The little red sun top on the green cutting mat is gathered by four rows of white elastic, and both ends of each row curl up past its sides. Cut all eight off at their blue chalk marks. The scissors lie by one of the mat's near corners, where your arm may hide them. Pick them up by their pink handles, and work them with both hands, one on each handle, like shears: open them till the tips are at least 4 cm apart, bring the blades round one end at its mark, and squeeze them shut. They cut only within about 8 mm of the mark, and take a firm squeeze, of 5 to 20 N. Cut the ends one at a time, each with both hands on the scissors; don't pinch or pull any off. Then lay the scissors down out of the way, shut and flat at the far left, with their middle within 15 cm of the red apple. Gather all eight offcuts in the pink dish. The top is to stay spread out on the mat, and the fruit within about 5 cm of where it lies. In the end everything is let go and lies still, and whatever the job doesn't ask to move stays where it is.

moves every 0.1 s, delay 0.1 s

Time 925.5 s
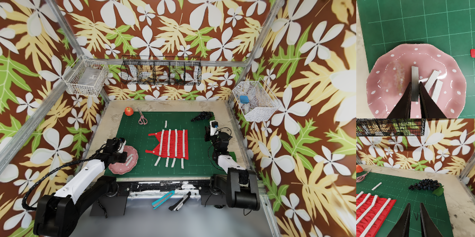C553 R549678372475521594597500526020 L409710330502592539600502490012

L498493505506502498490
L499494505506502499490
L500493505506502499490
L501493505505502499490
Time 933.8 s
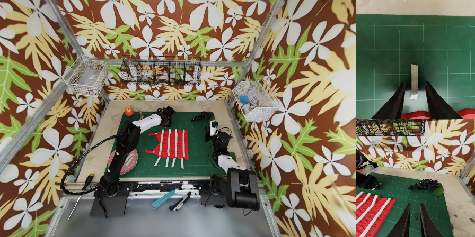C553 R549678372475521594597500526020 L476714401500589545600499502036

L498502499
L498502500
L498502500
L499501499
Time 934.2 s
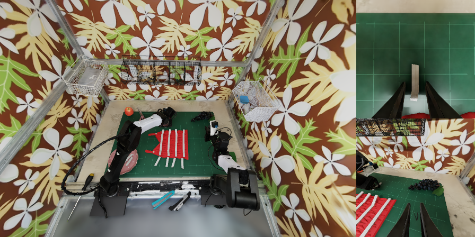C553 R549678372475521594597500526020 L476715400498589545600500503036

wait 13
L499502499499500500493
L499503499499500500493
L499503500500500500467
L500503500500500500471
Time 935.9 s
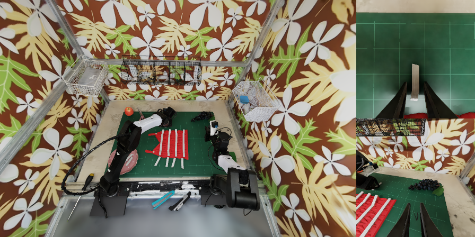C553 R549678372475521594597500526020 L476715400498589545600500503021

L499503499499500500490
L499503499500500500490
L499503499500500500490
L499491499
L499479499
L500471499
L500463501
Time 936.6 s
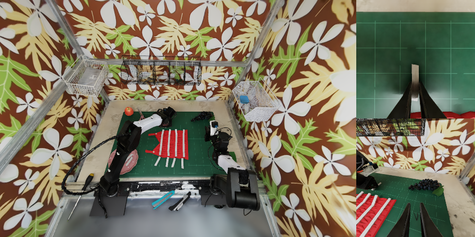C553 R549678372475521594597500526020 L475714400497590544600502503012

L490453492
L479448480
L470450470502501498490
L470450471505501496490
